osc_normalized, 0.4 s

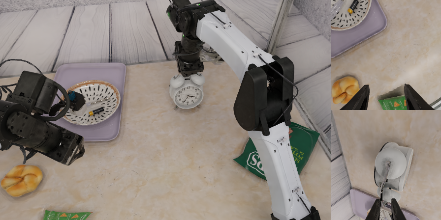R 502 -162 162, 32 0 -95, -95 -2 -32, 18. L 269 166 168, 33 -23 -92, -58 -82 0, 50. Camera -123 0 718, 65 -10 -75, -16 -99 0

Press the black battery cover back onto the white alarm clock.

[-0.004, 0.000, 0.093, 0.007, -0.059, 0.003, 0.33, 0.000, 0.000, 0.000, 0.000, 0.000, 0.000, -0.14]
